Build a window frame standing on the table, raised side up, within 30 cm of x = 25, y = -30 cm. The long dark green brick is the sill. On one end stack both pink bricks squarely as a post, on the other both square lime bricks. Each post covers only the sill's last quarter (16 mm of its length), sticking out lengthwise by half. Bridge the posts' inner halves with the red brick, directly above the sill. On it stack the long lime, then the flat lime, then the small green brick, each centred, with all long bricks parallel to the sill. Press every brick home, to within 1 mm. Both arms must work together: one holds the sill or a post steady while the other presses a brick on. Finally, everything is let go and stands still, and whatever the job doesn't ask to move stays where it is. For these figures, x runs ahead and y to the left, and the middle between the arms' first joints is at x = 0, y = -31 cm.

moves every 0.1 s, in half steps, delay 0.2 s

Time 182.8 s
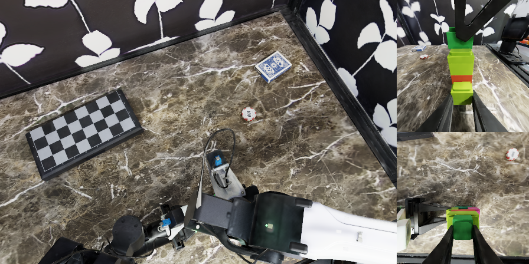C568 R513654277485592536594502535030 L506681272591513540540504408031

R515536485490496489490
R515536485490496489490
R513530486490496489490
R513530486490496489490
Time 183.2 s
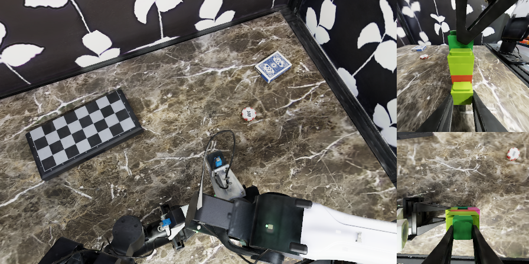C568 R513655277485592537593502535030 L506681272591513540540504408031

R511522490492498492490
R508514492494498493490
R503506497497498497490
R500498500498498499490
R501500498
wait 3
R501500498498498499514
R503500499498498499512
R503500499498498499509
hold
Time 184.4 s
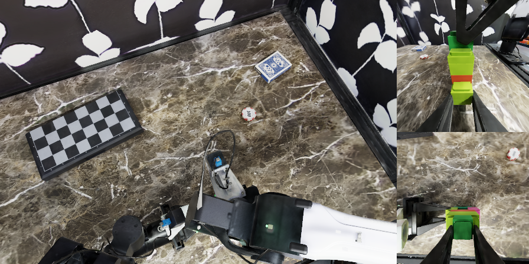C568 R513656277485592536593501536037 L506681272591513540540504408031

R498494499
R498494499
R497494501
R497494501
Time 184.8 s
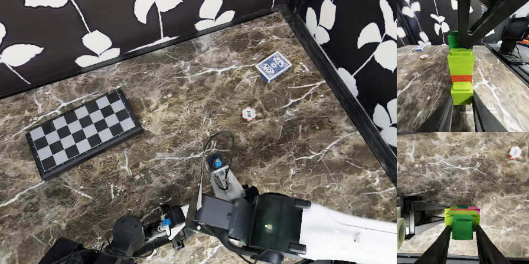C568 R513656277485592536593501537042 L506681272591513540540504408031

R497494501 L500500500500500500523
R497494501 L500500500500500500523
R497494501 L500500500500500500515
R497494501
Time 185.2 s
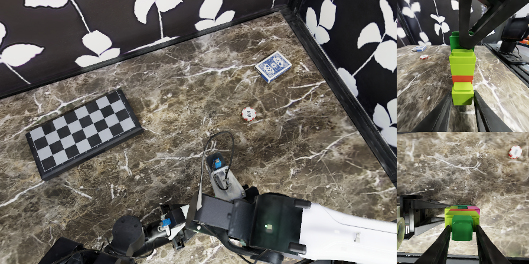C568 R513656277485592535593501537042 L506681272591513540540504408044

R497494501
R497494501
R497466501
R497438501
R519424506
R547430508
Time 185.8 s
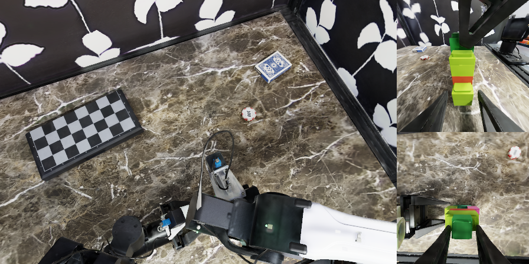C568 R513654277485592535593501537042 L506681273591513540540504408052

R582458508 L476500489
R596478510499500493500 L454498480
R570496505499498493500 L435484469
R545514498498498490500 L431466474
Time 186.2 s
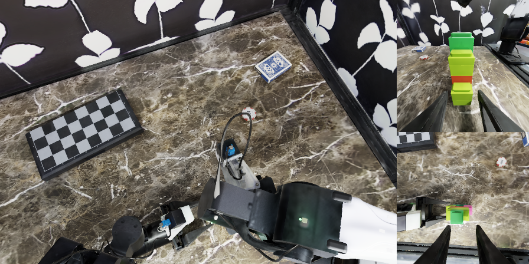C568 R518642279482591537593504536042 L505681271591513540540503408052

R518522495496496489500 L443454477509502500500
R509522495495496491500 L464468477506506501500
R506522496497498492500 L471482476499506502500
R506520496497498492500 L475490478497506501500
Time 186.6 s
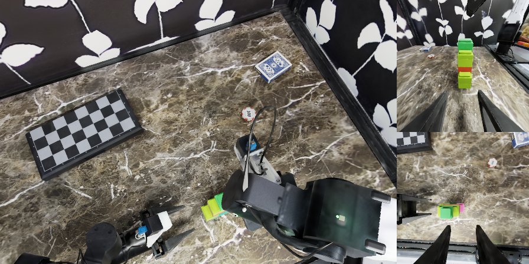C568 R524640280482591537593504536042 L495676269590512542542504409052

R505518498498500495500 L474490480
R503510499 L478490481
R502504501 L481494483
L485494485
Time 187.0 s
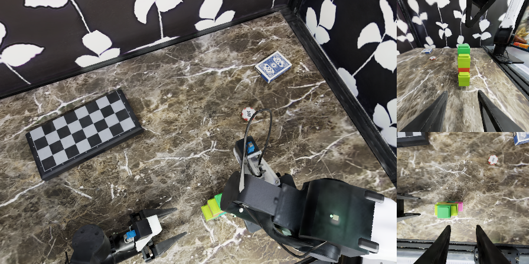C568 R525643279484592536593501537042 L491673267591512541540505409052

L484496486
L484496486
L484496486
L490500489
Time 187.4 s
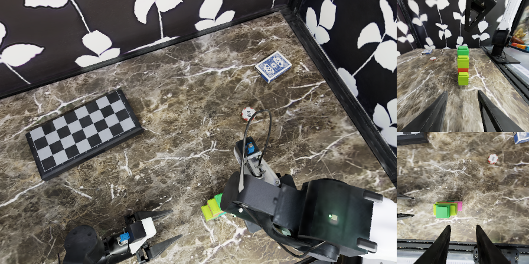C568 R526643279485592536593501537042 L489671266591511540540505408052

L493504490
L495506491
L494506493
L494504493
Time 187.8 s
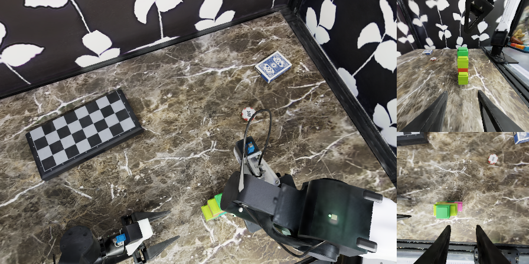C568 R525643279485592536593501536042 L488670265591511540539505408052

L496504494
L495502496
hold
hold
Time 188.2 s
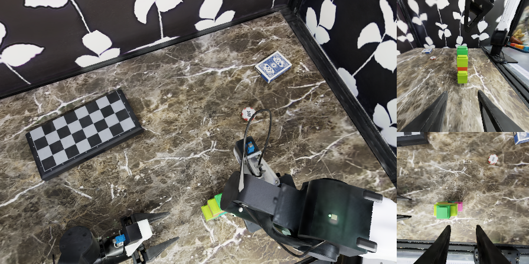C568 R525643279485592536593501536042 L487670264591512540539504408052

hold
hold
hold
hold
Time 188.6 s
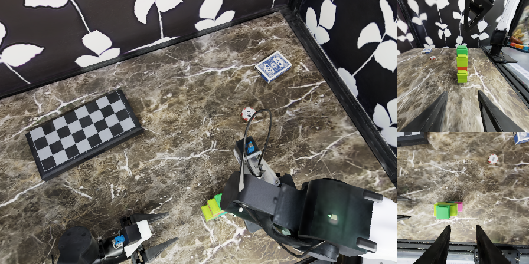C568 R525643279485592536593501536042 L487671264591512539539504408052

hold
hold
hold
hold
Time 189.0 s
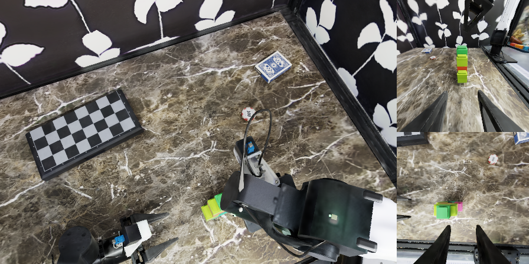C568 R525643279484592536593502536042 L487671264591512539539504408052

hold
hold
hold
hold
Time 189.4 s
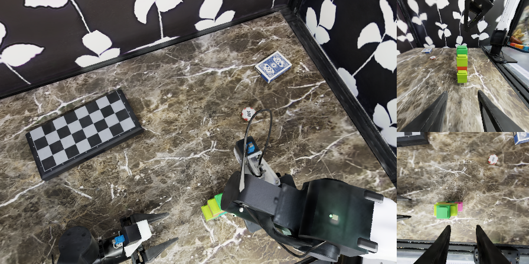C568 R525643279484592536593502536042 L487671264591512539539504408052

hold
hold
hold
hold
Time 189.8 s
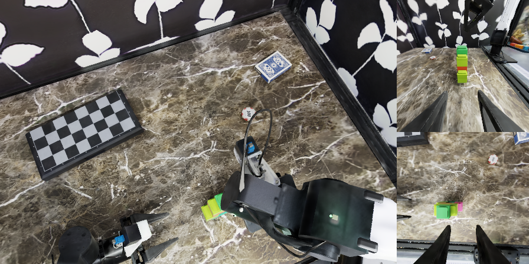C568 R525643279484592536593502536042 L487671264591512539539504408052

done
